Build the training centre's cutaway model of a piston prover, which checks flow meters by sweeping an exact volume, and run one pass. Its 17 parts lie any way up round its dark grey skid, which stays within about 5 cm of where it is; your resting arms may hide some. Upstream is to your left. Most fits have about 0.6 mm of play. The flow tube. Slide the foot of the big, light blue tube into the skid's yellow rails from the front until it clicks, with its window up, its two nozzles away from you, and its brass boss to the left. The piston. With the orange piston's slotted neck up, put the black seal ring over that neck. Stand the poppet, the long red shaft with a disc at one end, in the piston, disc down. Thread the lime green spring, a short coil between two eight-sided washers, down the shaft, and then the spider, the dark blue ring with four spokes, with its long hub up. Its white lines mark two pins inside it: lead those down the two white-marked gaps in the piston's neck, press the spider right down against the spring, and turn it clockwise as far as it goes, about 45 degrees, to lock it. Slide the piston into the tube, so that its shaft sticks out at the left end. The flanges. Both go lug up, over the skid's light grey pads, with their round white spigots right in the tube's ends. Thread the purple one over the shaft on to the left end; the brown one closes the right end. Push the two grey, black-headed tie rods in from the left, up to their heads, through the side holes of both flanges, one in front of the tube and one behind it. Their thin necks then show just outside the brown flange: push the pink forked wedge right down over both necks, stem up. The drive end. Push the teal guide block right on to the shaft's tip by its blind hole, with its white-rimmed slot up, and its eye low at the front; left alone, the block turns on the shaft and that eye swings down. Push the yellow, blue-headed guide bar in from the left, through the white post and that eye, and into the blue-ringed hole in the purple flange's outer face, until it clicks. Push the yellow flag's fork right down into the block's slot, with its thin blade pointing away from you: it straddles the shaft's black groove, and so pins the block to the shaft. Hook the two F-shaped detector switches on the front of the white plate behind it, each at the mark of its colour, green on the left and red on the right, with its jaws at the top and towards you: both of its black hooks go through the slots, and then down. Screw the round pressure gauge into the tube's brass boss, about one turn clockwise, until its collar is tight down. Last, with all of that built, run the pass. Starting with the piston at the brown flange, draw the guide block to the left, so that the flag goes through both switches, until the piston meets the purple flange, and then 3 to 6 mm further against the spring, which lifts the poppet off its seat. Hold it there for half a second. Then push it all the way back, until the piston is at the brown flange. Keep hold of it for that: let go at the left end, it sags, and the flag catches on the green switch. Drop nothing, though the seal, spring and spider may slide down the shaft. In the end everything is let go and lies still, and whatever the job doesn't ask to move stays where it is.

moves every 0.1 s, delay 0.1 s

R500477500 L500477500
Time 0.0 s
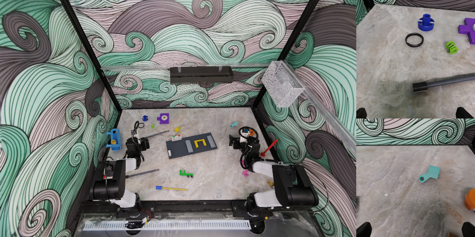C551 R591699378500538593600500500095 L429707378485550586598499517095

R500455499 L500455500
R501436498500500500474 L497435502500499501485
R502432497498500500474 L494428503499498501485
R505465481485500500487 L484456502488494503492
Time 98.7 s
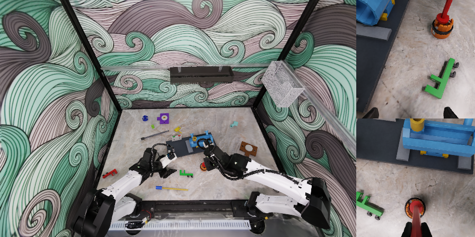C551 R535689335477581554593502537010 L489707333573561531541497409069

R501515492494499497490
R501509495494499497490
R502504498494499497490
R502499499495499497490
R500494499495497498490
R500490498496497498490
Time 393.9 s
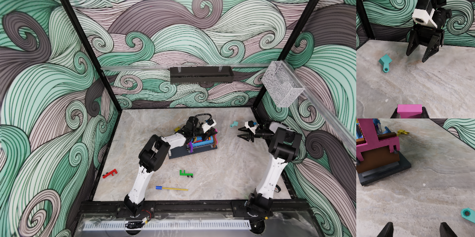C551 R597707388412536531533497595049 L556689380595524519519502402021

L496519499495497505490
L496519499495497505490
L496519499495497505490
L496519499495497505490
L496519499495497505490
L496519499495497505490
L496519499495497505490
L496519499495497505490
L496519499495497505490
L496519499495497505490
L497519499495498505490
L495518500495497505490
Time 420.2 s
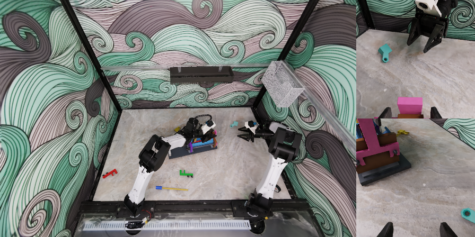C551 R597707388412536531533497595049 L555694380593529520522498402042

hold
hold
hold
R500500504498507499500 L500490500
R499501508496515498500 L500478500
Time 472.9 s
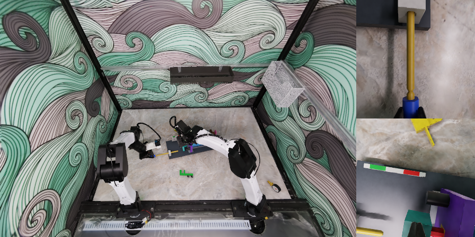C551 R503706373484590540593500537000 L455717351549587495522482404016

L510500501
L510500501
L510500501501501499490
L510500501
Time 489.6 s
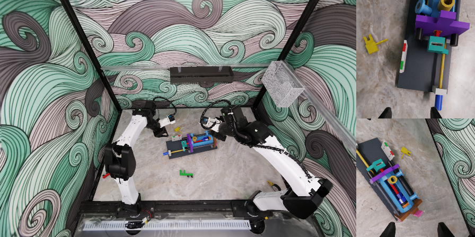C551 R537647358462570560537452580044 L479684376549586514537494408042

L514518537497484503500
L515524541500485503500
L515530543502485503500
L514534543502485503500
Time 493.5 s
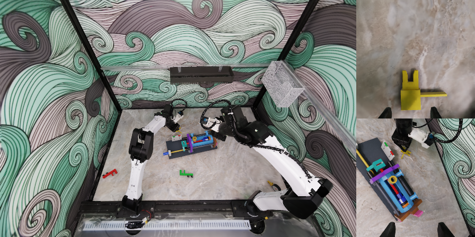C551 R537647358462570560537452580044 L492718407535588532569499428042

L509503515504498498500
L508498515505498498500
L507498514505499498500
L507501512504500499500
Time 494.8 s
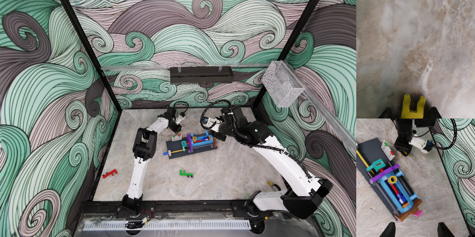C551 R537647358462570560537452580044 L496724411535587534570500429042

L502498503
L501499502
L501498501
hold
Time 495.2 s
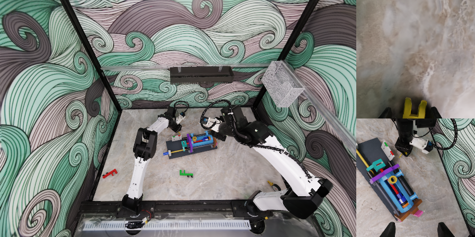C551 R537647358462570560537452580044 L496724412535587535570500429042

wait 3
L500500500500500500460
L500500500500499500460
L499500500499499500479
L498503497498500500479
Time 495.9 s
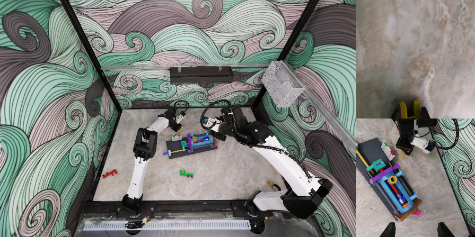C551 R537647358462570560537452580044 L496723413535586536571501429022

L499502497499500500479
L499502497
L499502497
L499502498
L499502498
L499502497
L499502497
L499502497
L499502497
L499502497
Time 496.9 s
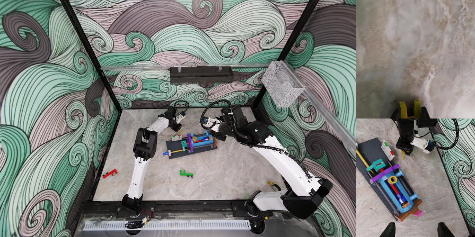C551 R537647358462570560537452580044 L497723413536586536571501429022

L499502497
R487505506498498505500 L499489497
R474509513497495511500 L499477497
R470510516496495513500 L499472497
R464513519495493516500 L498466496496496498490
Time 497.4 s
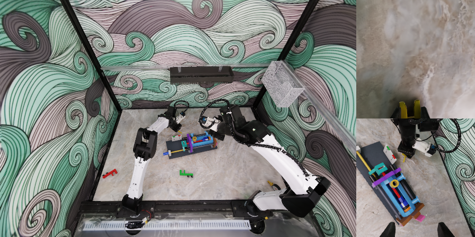C551 R533648360458570558537455581044 L496723412535587534571499429022

R460514519495492518500 L498461498496491494490
R466511515496493516500 L499462500498491494490
R464512515495491517500 L501460498496487491490
R461511516495490519500 L501455497495484489490
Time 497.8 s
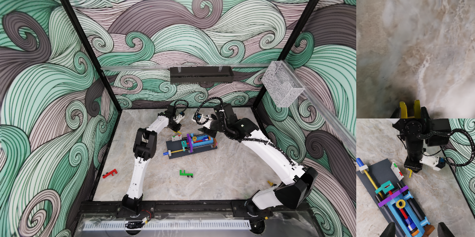C551 R524653365446566551538465586044 L495722409533590529575493434022

R469508512496492516500 L502456500497487489490
R468513511495491516500 L502453500497485488490
R466512510495489518500 L501453499495483488490
R463514512494487521500 L500453497493480487490
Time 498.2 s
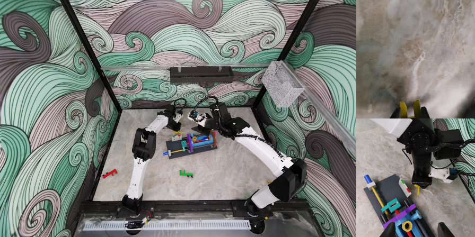C551 R514657370431559543535476590044 L496718406536590526584481448022

R463518512492486521500 L499452496492479486490
R473512506494489516500 L499451495491478486490
R483502501497492511500 L498451494491478486490
R491495497500495508500 L499453492490478487490
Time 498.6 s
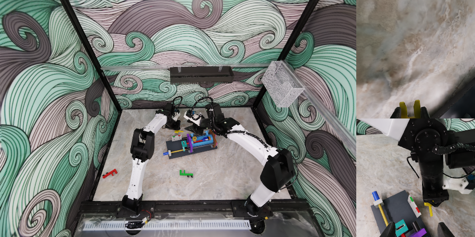C551 R507663373421552532530487594044 L495713403539589522589470467022

R494495497501497505500 L499454492489478487490
R497499498500498503500 L499455490489478487490
R498501497 L498455490488478487490
R499502497 L498454490489478488490
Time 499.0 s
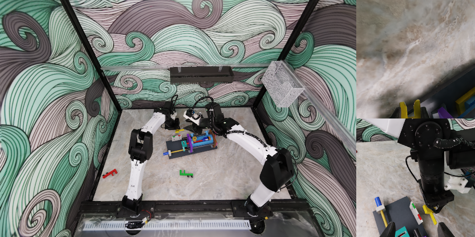C551 R505661373418548531528487595044 L495708399542589518591459491022

R499502498 L498455489488478488490
L498456488488478489490
L498457487487478489490
L497457487487478489490
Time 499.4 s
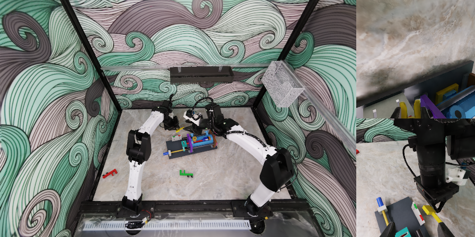C551 R505662372417547530528488595044 L495702396546588515586452517022

L497458487486478489490
L497458486486478490490
L497459485486478490490
L497458485486478490490
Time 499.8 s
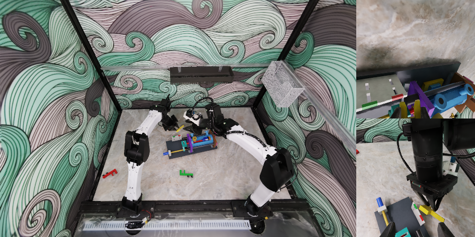C551 R505662372417547530528488595044 L494697391549586511576451542022

L497457485486478491490
L496460483485478491490
L496461482484478491490
L496461482484478491490
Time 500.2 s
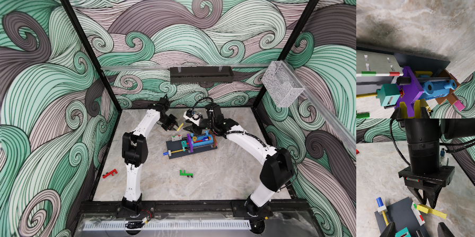C551 R505662372417547530528488595044 L494691387553585508562455564022

L496462481483479492490
L496465481484480493490
L497468482485482493490
L497468485488484494490
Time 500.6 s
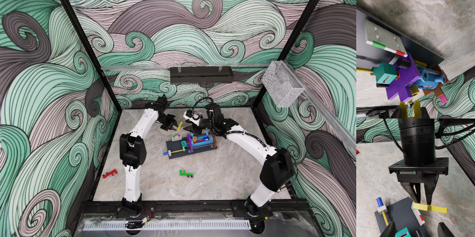C551 R505662372417547530528488595044 L494686383556583505546465582022

L497471489492489495490
L496474489494491495490
L496474490494491495490
L496472490494491495490
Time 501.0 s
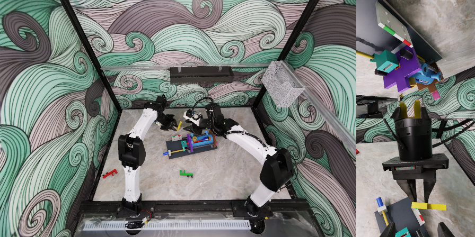C551 R505662372417547530528488595044 L494683381558582503535472589022

L497472488494491495490
L497473488494492496490
L497475491497494496490
L497477492498496497490
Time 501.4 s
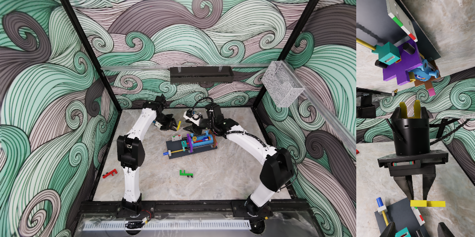C551 R505662372417547530528488595044 L493681379559581502528477593022

L497479494500497497490
L497479495501498497490
L497479495502498497490
L497479496502499497490
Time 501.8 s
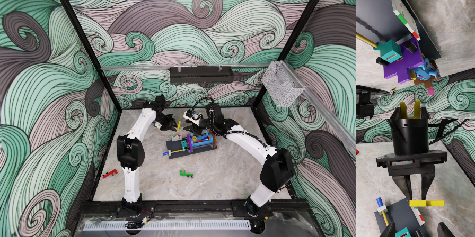C551 R505662372417547530528488595044 L493680379560580502526479594022

L498482496
L499489497
L501495500
L501498501
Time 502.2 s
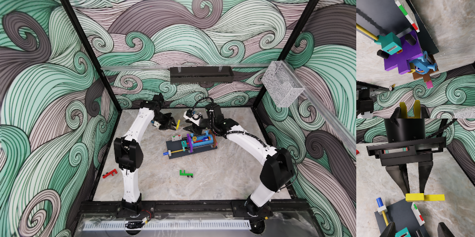C551 R505662372417547530528488595044 L492676377561579503524477594022

L500499502
hold
L500502501
L500502501
L500502501
L500502501
L500502501
L500502501
L500502501
L500502501
L500502501
hold
L500502500
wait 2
R491503502501499499500
R484505503
R480506505501499497500
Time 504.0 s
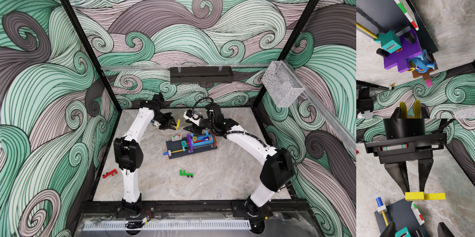C551 R505662372417548530528488595044 L493675377562579503524477594022

R478508507
R481510510
R486512510
R490509509
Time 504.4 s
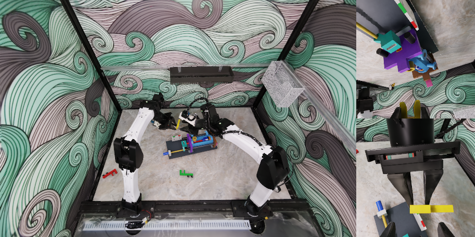C551 R500663372418549529526487596044 L493675377562579503524477594022

R489506509
R488504509
R486504509
R485506509
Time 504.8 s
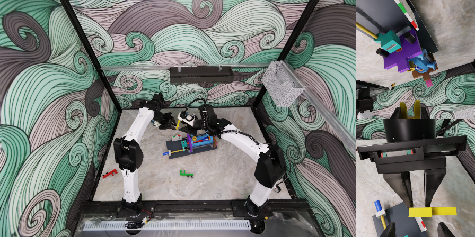C551 R498665373419550529526487596044 L493675377562579503524477594022

R487504509
R490502509
R492500508
R493500508
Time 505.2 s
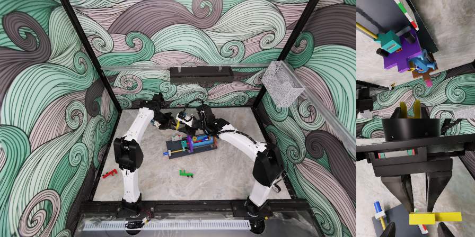C551 R497667374419551529526487596044 L493675377562579503524477594022

R493500508
R494501506
R496501503
R498499501
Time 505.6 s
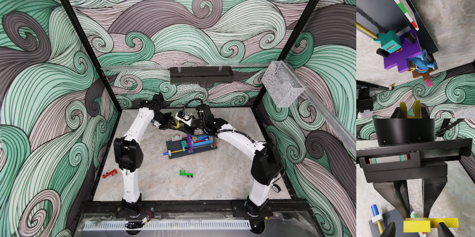C551 R495667375419550530526487596044 L493675377562579503524477594022

hold
hold
hold
hold
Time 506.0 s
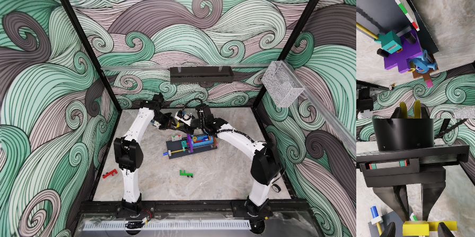C551 R495666376418549530527486595044 L492676377561579503524477594022

R500502500
hold
hold
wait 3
R500500499500500500460
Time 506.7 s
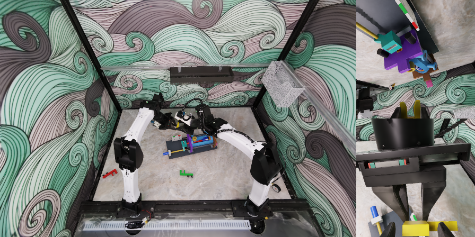C551 R495667376418549530527487595045 L492676377561579503524477594022

R500500499500500500460
R500500499500500500475
R500500500500500500475
R500500500500500500475
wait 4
L500500501500500500516
L500500501500500500516
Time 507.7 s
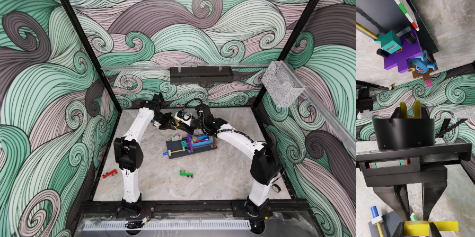C551 R495667375418550530526487596025 L492676377561579503524477594022

L500500501500500500514
hold
hold
L500498501
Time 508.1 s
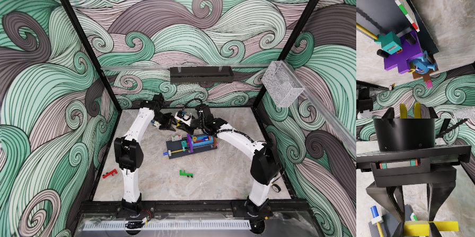C551 R495667375418550530526487596025 L493676377561579503524478594036

L500498501
L500498501
L500498501
L500498501
L500498501
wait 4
R506514498498493496490 L492489499
R511528496496487491490 L484479499
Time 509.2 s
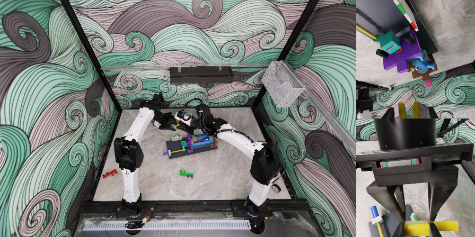C551 R495667375418550529526487596025 L492675378561579503524477594036

R515541491494480487490 L476472498501500501514
R519547488492477485490 L473473494500501501514
R520548482491475485490 L470492492503507505507
R519546478491473485490 L468509493506512508500
